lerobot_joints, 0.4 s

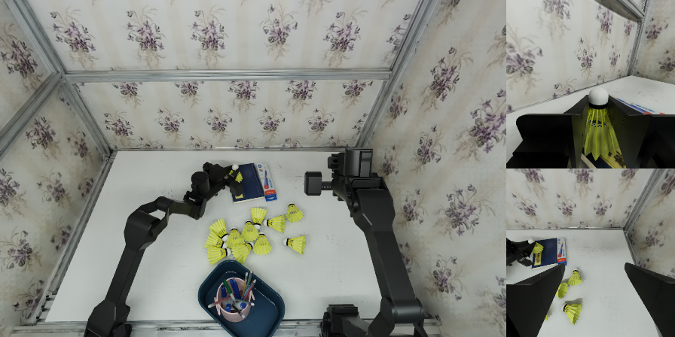R joints 0 69 73 -45 1 0, 346 -308 295, 76 -2 -64, -2 -100 1, 86. L joints -25 146 85 59 15 -1, 565 -10 79, 76 -64 -3, -64 -77 3, 21. Camera -113 -68 889, 64 -2 -77, -1 -100 1
{"right_j1.pos": -0.1, "right_j2.pos": 68.7, "right_j3.pos": 73.5, "right_j4.pos": -44.9, "right_j5.pos": 1.0, "right_j6.pos": 0.3, "right_grip.pos": 100, "left_j1.pos": -25.0, "left_j2.pos": 145.7, "left_j3.pos": 85.1, "left_j4.pos": 58.7, "left_j5.pos": 14.9, "left_j6.pos": -1.1, "left_grip.pos": 25}

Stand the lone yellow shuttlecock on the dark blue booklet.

{"right_j1.pos": -0.1, "right_j2.pos": 68.7, "right_j3.pos": 73.5, "right_j4.pos": -44.9, "right_j5.pos": 1.0, "right_j6.pos": 0.3, "right_grip.pos": 100, "left_j1.pos": -25.1, "left_j2.pos": 151.7, "left_j3.pos": 87.7, "left_j4.pos": 67.1, "left_j5.pos": 14.9, "left_j6.pos": -1.2, "left_grip.pos": 12}
